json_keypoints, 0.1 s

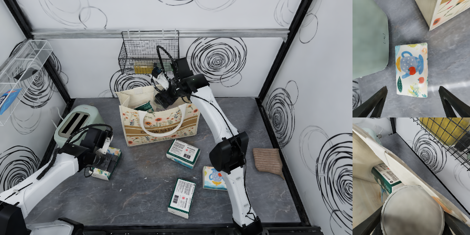R 510 -7 270, 48 54 -69, 80 -59 9, 79. L 286 248 113, 44 8 -90, -26 -94 -21, 94. Camera -127 -51 879, 64 -1 -77, -1 -100 1
{"right": {"points": [452.1, -71.7, 353.2, 470.1, 22.4, 265.8, 549.0, -36.0, 274.8]}, "left": {"points": [233.9, 238.6, 220.7, 271.8, 194.7, 101.3, 301.0, 301.8, 125.2]}}

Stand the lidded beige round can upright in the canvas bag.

{"right": {"points": [461.9, -67.8, 324.6, 476.1, 13.9, 226.0, 555.4, -33.2, 243.0]}, "left": {"points": [234.0, 238.6, 220.6, 271.8, 194.5, 101.1, 301.0, 302.0, 125.0]}}
